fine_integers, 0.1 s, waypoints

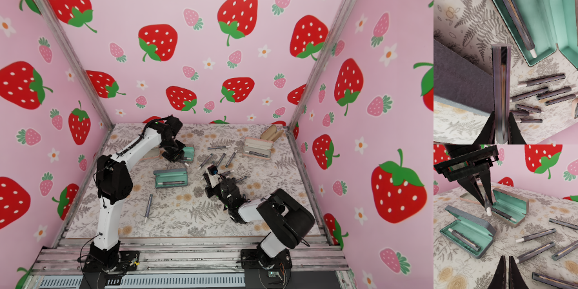R 314 -59 122, 79 58 -23, 59 -81 -1, 5. L 411 68 118, 8 -25 -96, 75 -63 23, 14. Camera -148 -78 893, 65 -3 -76, -2 -100 3
31449,-5883,12150,-20864,-6729,-16536,542,41062,6834,11779,26151,11955,-398,1436

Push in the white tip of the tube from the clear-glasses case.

32358,-3606,12942,-20173,-7149,-16646,408,39395,3895,12688,26448,10551,-1023,0
